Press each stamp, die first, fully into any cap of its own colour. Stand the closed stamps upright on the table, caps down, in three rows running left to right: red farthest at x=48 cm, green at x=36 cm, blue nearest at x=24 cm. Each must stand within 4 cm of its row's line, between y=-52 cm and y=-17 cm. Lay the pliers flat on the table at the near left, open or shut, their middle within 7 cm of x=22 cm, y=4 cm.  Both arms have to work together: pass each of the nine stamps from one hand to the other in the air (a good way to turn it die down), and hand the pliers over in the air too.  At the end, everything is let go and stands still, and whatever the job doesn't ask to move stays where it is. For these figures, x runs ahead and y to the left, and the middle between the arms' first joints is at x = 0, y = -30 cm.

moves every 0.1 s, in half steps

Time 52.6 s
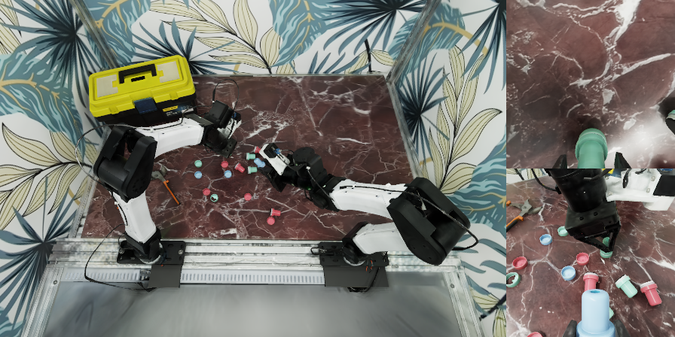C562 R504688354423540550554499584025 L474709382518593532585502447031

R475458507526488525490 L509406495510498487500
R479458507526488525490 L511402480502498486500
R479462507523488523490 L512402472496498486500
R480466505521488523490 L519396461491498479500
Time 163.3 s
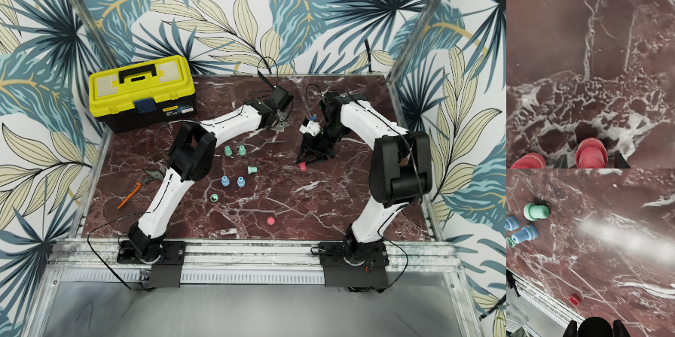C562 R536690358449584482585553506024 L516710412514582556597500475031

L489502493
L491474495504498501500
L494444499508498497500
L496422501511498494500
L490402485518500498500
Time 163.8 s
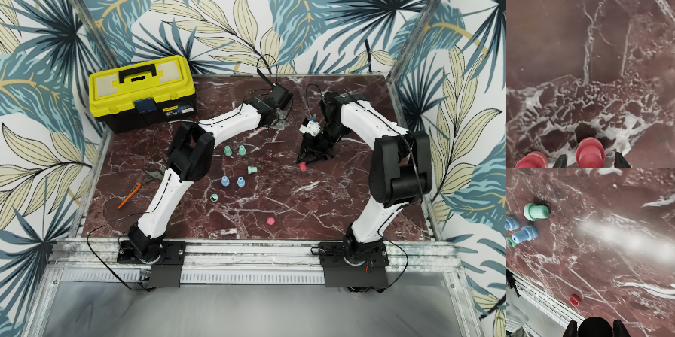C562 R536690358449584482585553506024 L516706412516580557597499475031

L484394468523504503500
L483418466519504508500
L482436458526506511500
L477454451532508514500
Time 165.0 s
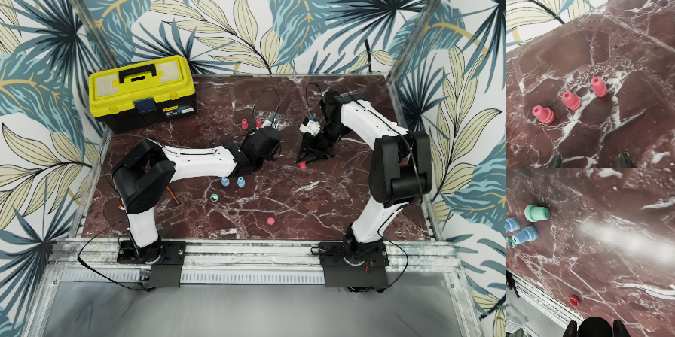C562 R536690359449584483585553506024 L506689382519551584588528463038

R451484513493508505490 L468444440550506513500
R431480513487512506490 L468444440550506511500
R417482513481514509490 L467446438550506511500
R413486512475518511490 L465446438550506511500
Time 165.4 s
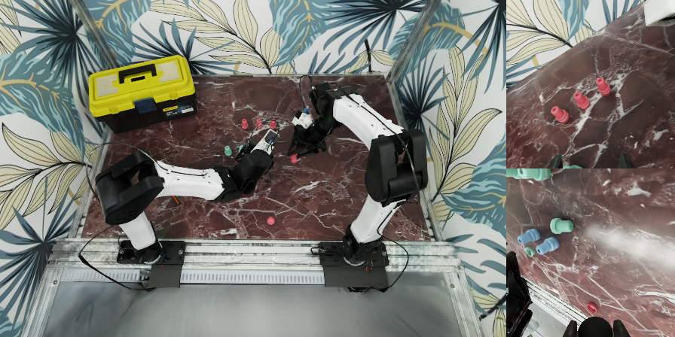C562 R528685363447583485584554503024 L503685371523534591583542463038

R413488512473520512490 L465446436550506511500
R411486512473520512490 L465444434550506511500
R409482512473518512490 L463440434552506511500
R413484512473518512490 L463438436552504509500
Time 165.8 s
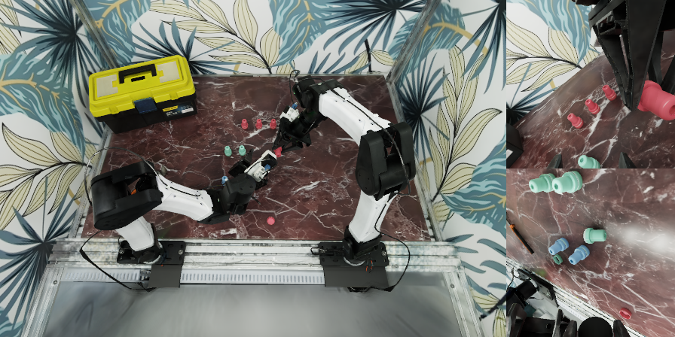C562 R516681366442580483582557492024 L500681360529516594576556467038

R436492505477514509490 L468446458539500505500
R444494502479514507490 L478454483528498500500
R448494501481512507490 L482472502518496502500
R446494503483510506490 L485490506511496507500
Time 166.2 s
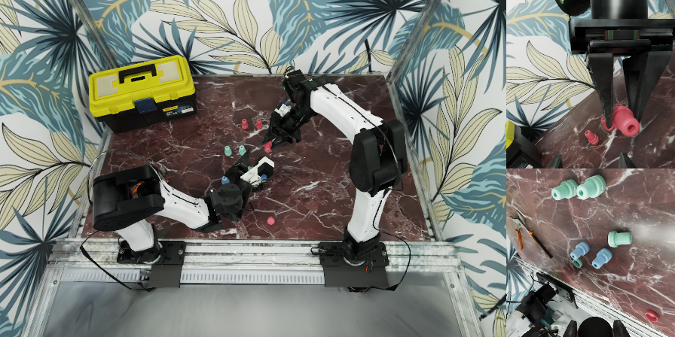C562 R509678368439577482579558483024 L499672356531501595576559474038

R450498501483506506490 L485504506507496509500
R462498499484506504490 L488510504503498510500
R469498496484504504490 L488514504501498508500
R475496491486502504490 L488516504501498508500
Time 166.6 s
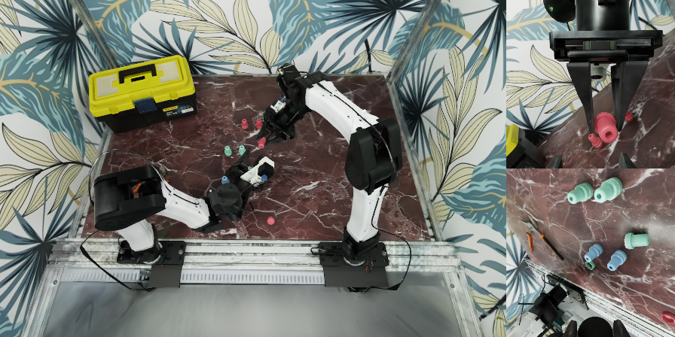C562 R505675370437576483578559479024 L499671356531499595576560476038

R476496489486500504490 L486516504501498508500
R476498487486500502490 L486516504501498508500
R476500489486500502490 L488516502499498508500
R480504489486500502490 L494512501
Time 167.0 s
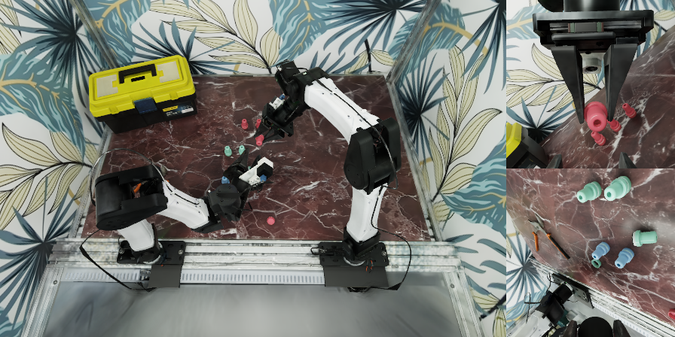C562 R503672370437576483577560478024 L497673357530500595575562477038

R482510486486500502490 L498506500
R484514486486498502490 L498506500
R484514488488498502490 L498504500
R484514488488498502490
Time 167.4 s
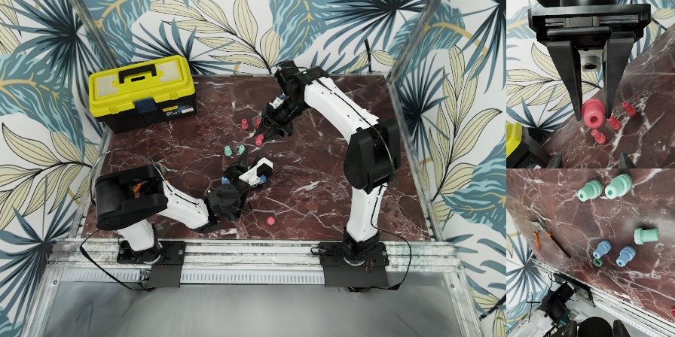C562 R503672370437575482577559477024 L497673357530500595574563477038

R484514488490498501490
R487512490490498501490
R493508493494498501490
R497502496
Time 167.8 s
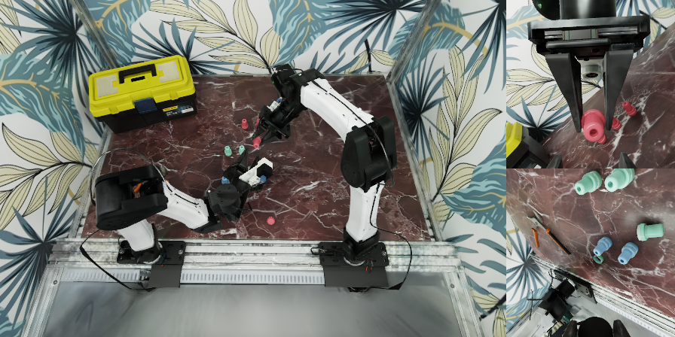C562 R501674369437574478577559475024 L497673357530500595574563477038

hold
hold
hold
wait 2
R500500500 L504498516
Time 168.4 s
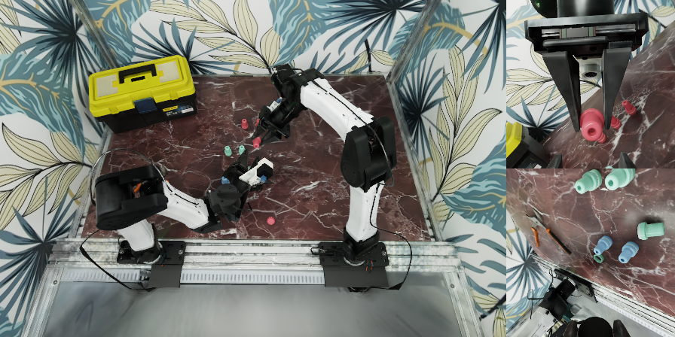C562 R501674369436574478577559475024 L497674357530501596574564477038

R500502500 L510498533
L512498529
L518496516
L518496502501506496500
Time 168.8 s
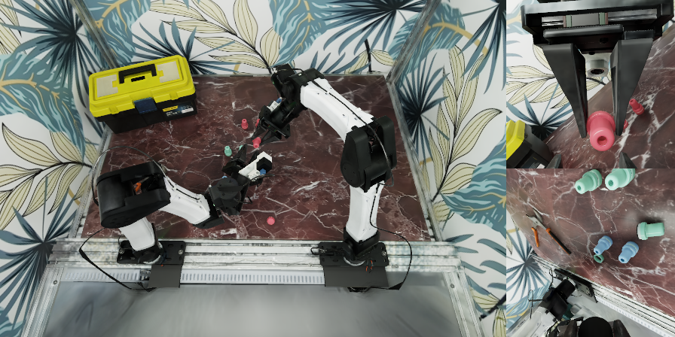C562 R501674369436574478577559475024 L496674362527501596574564479038

L518496500501506496500
L516494500501504496500
L516490498501504494500
L512488498501504494500
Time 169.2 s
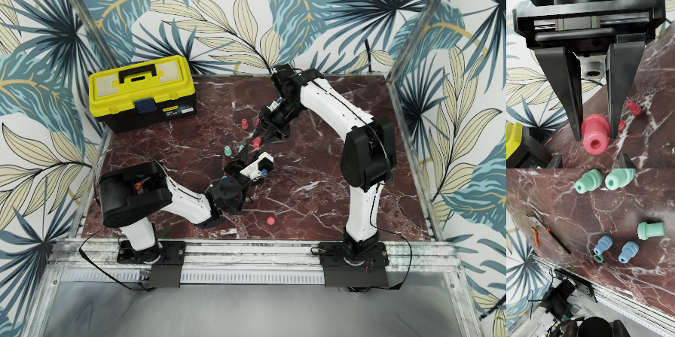C562 R501674369436574478577559475024 L497674362528501596573564478038

L508492499
L508496511
L509496523
L510498527
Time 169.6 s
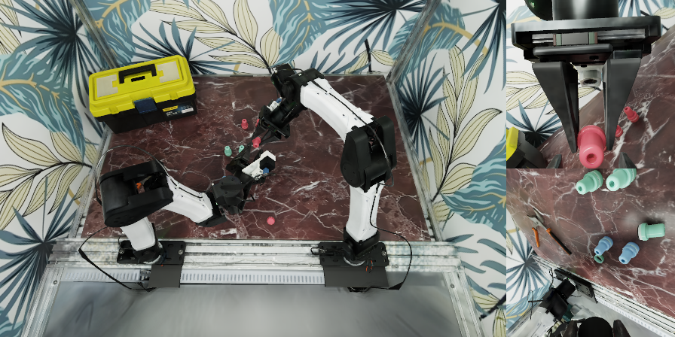C562 R501674369436574478577559475024 L499673363530500595574563477038

L505502526
L502504516
L501506508
L501506504
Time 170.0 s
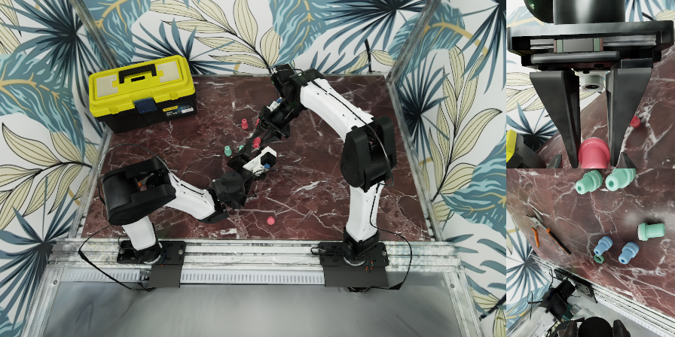C562 R501674369436574478577559475024 L500673365530499595575562477038

L499506504
L499506504
L497508504
L497506504
L498506502
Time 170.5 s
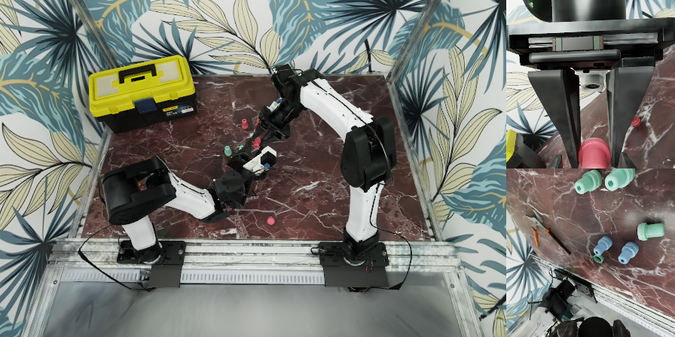C562 R501674369436574478577559475024 L500673366530500595575562477038

L498504500498498502462
L500502500500500500462
L500500500500498500484
L498498500500498500484
L498500500500498500484
R502500500500500498520
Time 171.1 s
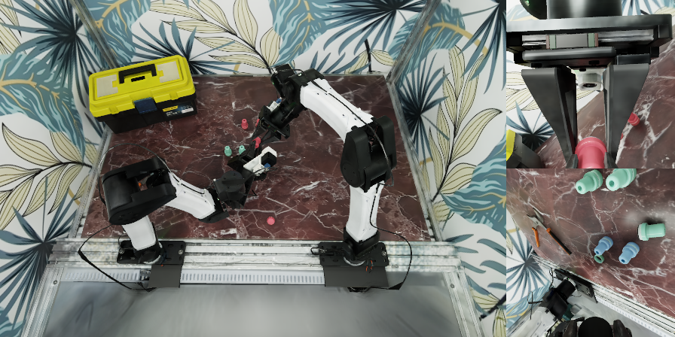C562 R501674369436574478577559475025 L500674366531501595574563476017

R502500500500500498520
R502500500500500498518
hold
R511488509 L495500491
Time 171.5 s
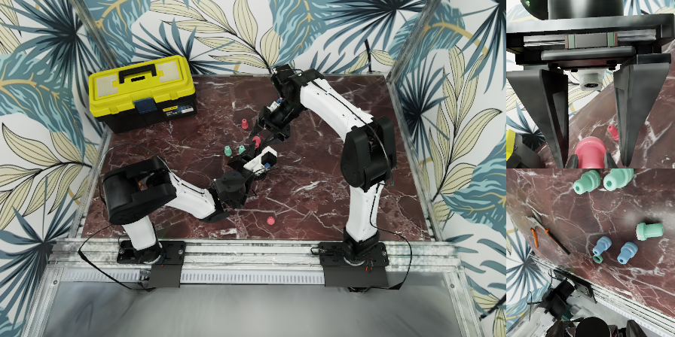C562 R501674369437574478577558475043 L500674366530501595574563476017

R521476517 L491500481
R527470523508490501500 L495504474492502503490
R533474522512482498500 L499508466487506506490
R526498513516470496500 L503510459477510507490
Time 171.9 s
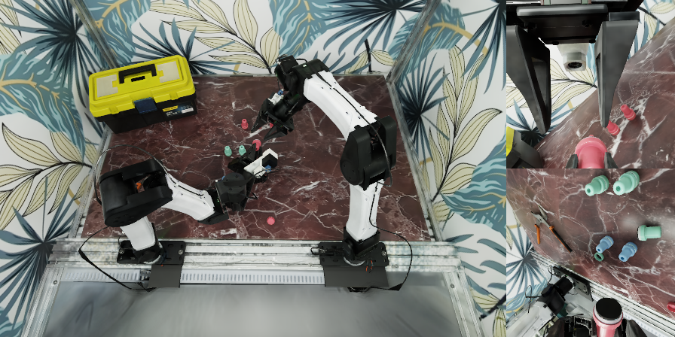C562 R503668371437575479578561484043 L500674363531505595573563473017

R514516502519462493500 L502514457471510510490
R505530495521456493500 L504524455467512512490
R501532496524454495500 L506530455466512515490
R494530497527452494500 L508532455464514515490
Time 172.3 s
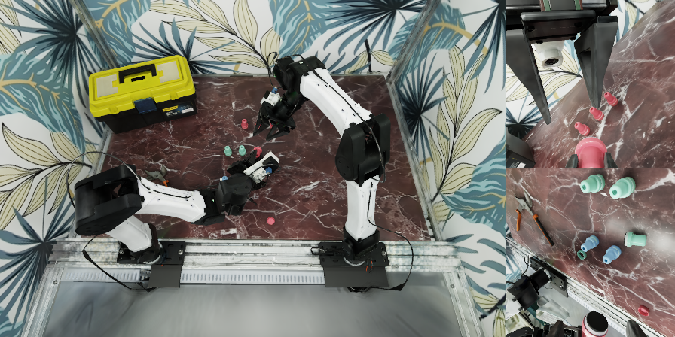C562 R504671371444579476581559506043 L501676357534519592569562461017

R492530499530452496500 L510532452462514515490
R490530499530452496500 L510530452462516515490
R490532501530452496500 L509530450462516515490
R490534503530454496500 L507532449462516515490
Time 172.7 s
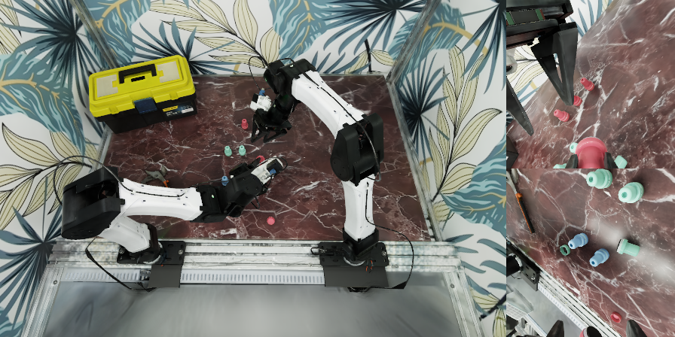C562 R502675369452584475577554533043 L503679352538537585562558447017

R488536504530454496500 L507530447461516513490
R489536506530454496500 L507526445461516513490
R487540506530454496500 L505524445461514511490
R489544506527454494500 L505520445461514511490
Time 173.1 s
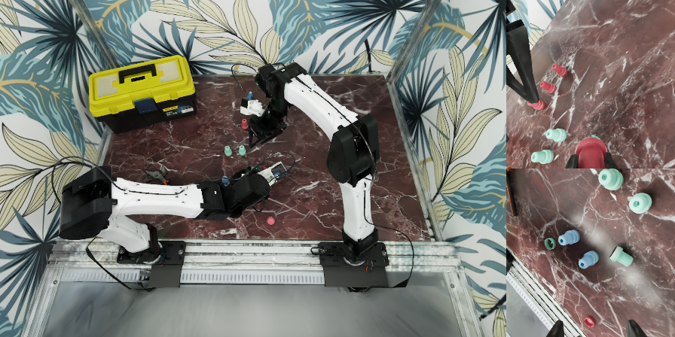C562 R500678368459588477567546558043 L505683346539554575554552434017

R488548504527454494500 L505520445461514511490
R488548504527452494500 L505520445461516513490
R488548504527452494500 L504524443461516513490
R487546506529454494500 L504528443462516515490
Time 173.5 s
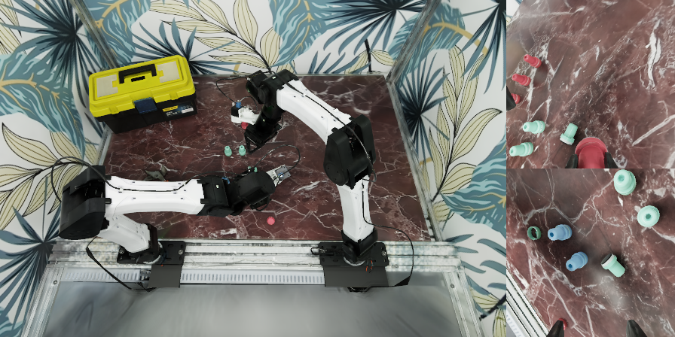C562 R498682366466592481552535578043 L507684340540567562548542423017

R487546506529454494500 L504534441460516516490
R489544506529454494500 L504534441460516517490
R487538508530454496500 L504532439460516516490
R487536510530454498500 L504528439460516516490
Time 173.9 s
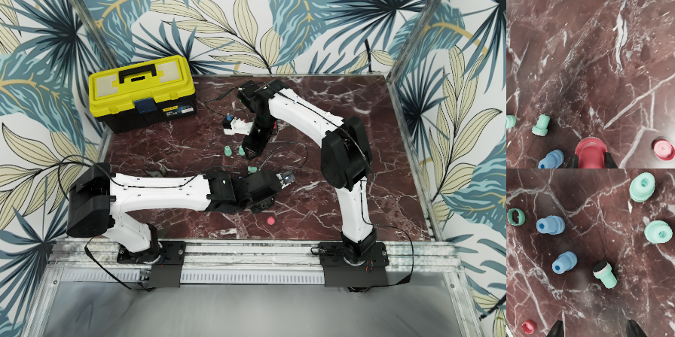C562 R496689365473595486533523592043 L508688333539579547541530414017

R485532510532454498500 L504528439462516515490
R485530508532454500500 L502528439462516515490
R483526508534454499500 L502528441460516516490
R483520510533456502500 L500528441462516515490
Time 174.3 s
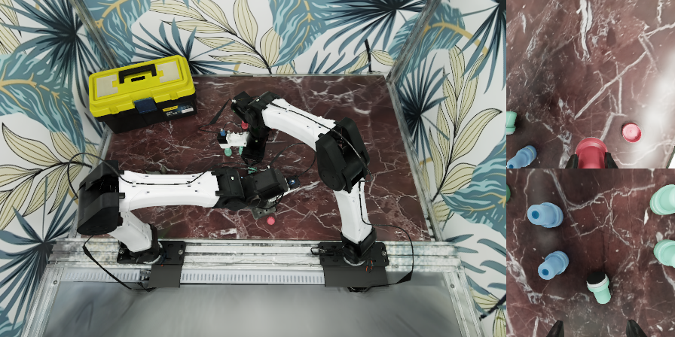C562 R495696364479597491510511599043 L510691327536588530534518407017

R484508514533460504500 L499524448466514515490
R484500516529466504500 L496522454469512512490
R486498514525474505500 L493520465477508509490
R487500512519482506500 L494518473481506507490
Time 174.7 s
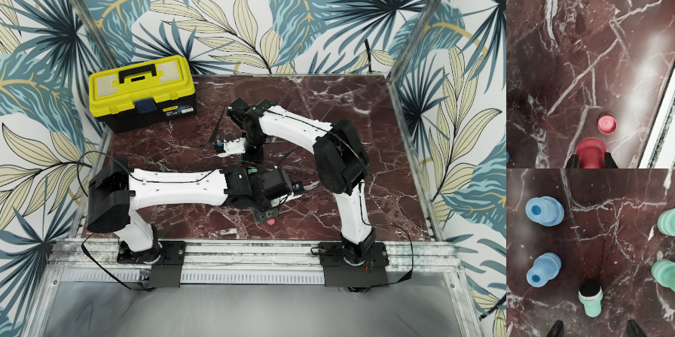C562 R493699364480598498493500600043 L511694321533593517529508404017

R491502509517486504500 L495518476485506506490
R491502509515486504500 L495518480487504506490
R489502510515486504500 L497518480489504506490
R491496509511490505500 L496512484490504503490
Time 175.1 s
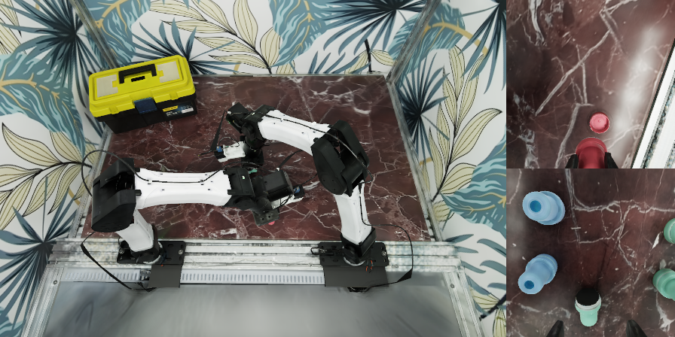C562 R493702364481598501486496599043 L511697320531594513527504404017

R493490509509496505500 L496506488492502503490
R495488509507498505500 L495502491494502501490
R497488506505500505500 L495502491
R497488504505500505500 L495502493
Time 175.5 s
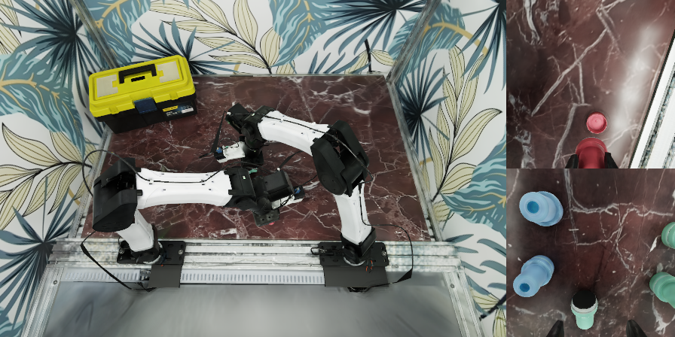C562 R492703364480598503484494599043 L511697319531594511527503404017

R497486504505502505500 L495502493
R497486504 L495502493
R496490503 L495502495
L494502497
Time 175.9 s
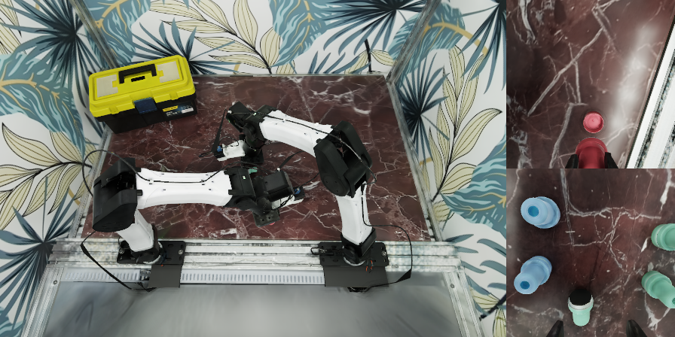C562 R492700365478597505484491598043 L511697318531594510526501403017

L496502499
R502504498 L496502499
hold
hold
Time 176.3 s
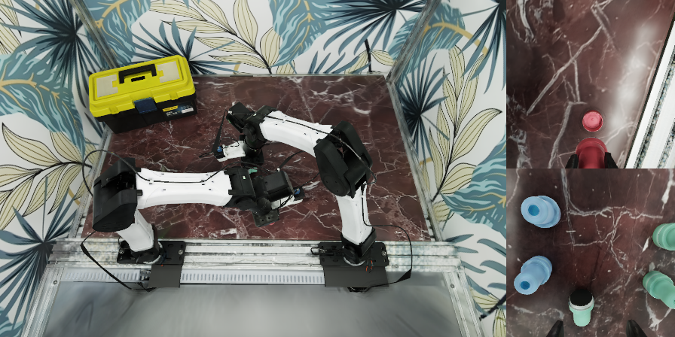C562 R492701365478597505484491598043 L511697318531595509526501403017

hold
hold
L502520500502500498490
L508540499503500492490
R500510498497498496500 L514548500505500489490
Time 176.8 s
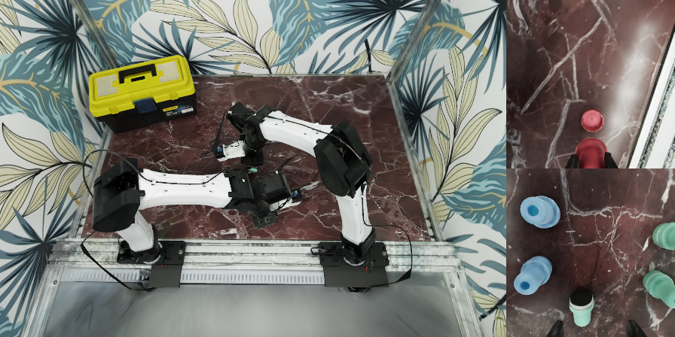C562 R492701365478597505485492598043 L509702317530595509526501403017

R502520498495498495500 L523540503504500485490
R503532496493496493500 L531518508506500485490
R503544494491496491500 L529508508504500487490
R507558491488496487500 L523502507503500492490
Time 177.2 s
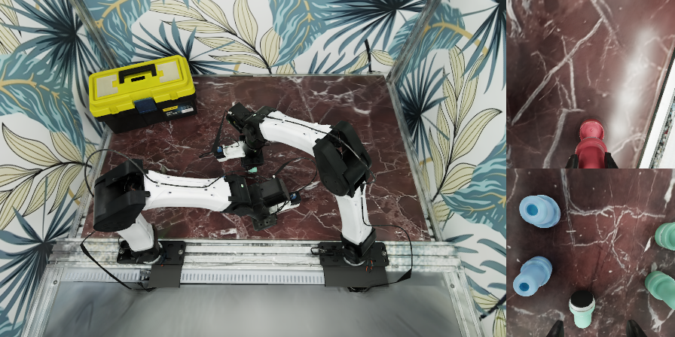C562 R492702364479598504485493599043 L511705318535593510526501403017

R507566489486496486500 L515504504
R507560491486496488500 L510506503
R507550491488496489500 L508506503
R505538493491496491500 L506506503
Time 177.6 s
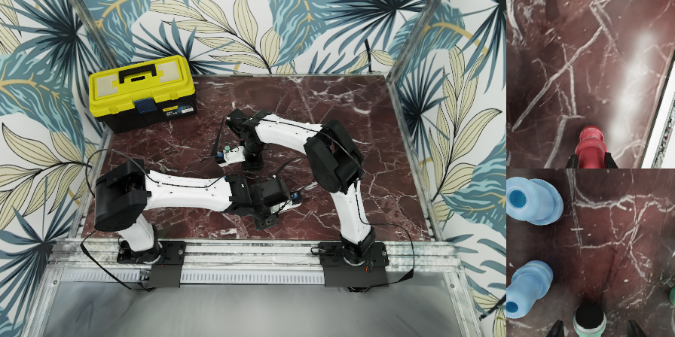C562 R493709363484599500484498599043 L512705318536593511526501403017

R503530496493496493500 L502504502
R503526496493496495500
R502524498495496495500
R502522498496496497500 L498510498500500502490
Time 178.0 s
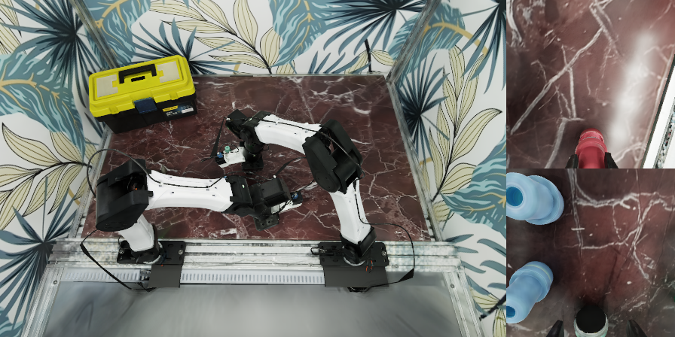C562 R493710363484599499484498599043 L513705318536592511526501403017

R502522498495496495500 L496520499499500506490
R502522498495496495500 L492532497497500510490
R502518498496496497500 L492538497498500512490
R500508500 L490538497498500512490
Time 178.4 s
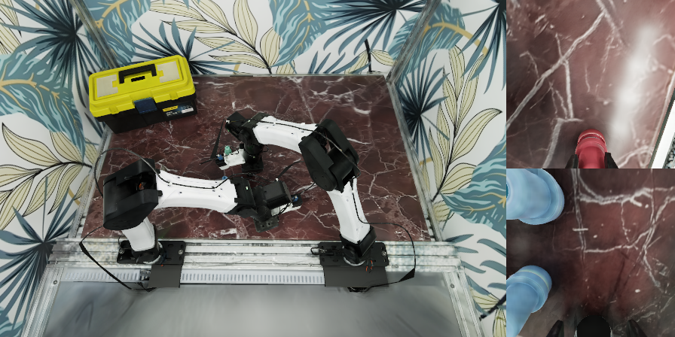C562 R493713363486599497483501599043 L512710318532594510526501403017

L490536497497500510490
R498496502500500500460 L488534498497500510490
R498498500500500500460 L485540496496500515490
R500500500498500500477 L485540496496500515490
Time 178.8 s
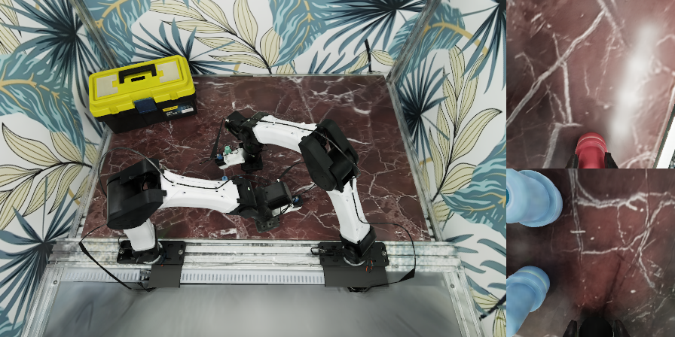C562 R493712363486599498482500598024 L513711318532594510526501403017

R504502497498500500477 L481538494496500515490
R498474502505500505477 L487494496500500502490
R493446507510502511490 L496446499502500488490
R493416507510502511490 L488422498501500496490
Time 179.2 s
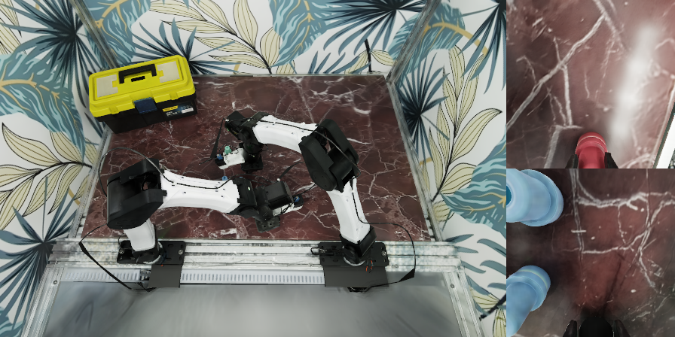C562 R493711363485599498482500598024 L512710318533594510526501403017

R493386507510502511490 L481400494499500506490
R493400507507502509490 L488416498499500506490
R496430503505502507490 L489446495
R505464493 L481476492499500506490
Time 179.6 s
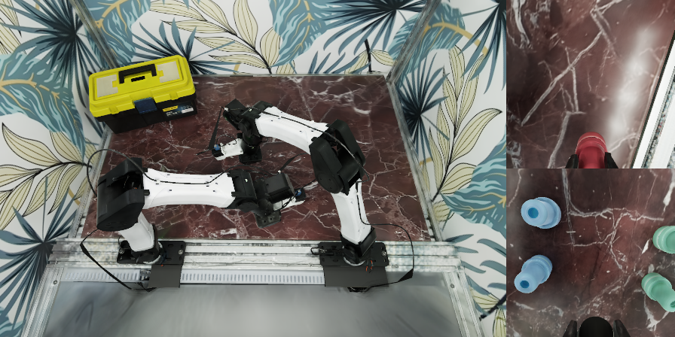C562 R491700365482598501482496598024 L512701318532594510526501403017

R507480491 L483484492
R503480496 L491480495
R500478498 L496478497
R500480498 L500478498
